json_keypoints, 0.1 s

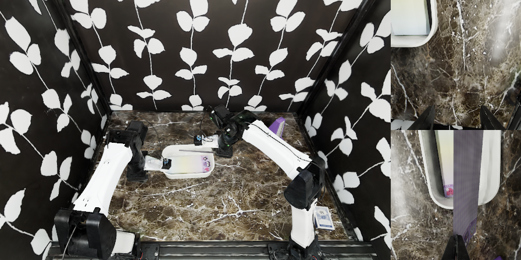R 336 -15 184, 15 23 -96, 99 -5 14, 2. L 240 271 179, 7 -4 -100, -100 -5 -6, 53. Camera -119 87 878, 64 -2 -77, -1 -100 2
{"right": {"points": [318.2, -42.4, 299.6, 324.7, -14.6, 182.5, 346.7, -15.8, 185.5]}, "left": {"points": [231.6, 275.7, 298.7, 203.3, 268.9, 176.8, 275.8, 272.5, 181.4]}}

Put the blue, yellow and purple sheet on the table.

{"right": {"points": [306.1, -85.8, 309.9, 318.2, -58.4, 193.3, 337.7, -61.3, 196.3]}, "left": {"points": [260.2, 243.2, 293.3, 227.0, 236.4, 170.5, 312.2, 242.5, 177.0]}}
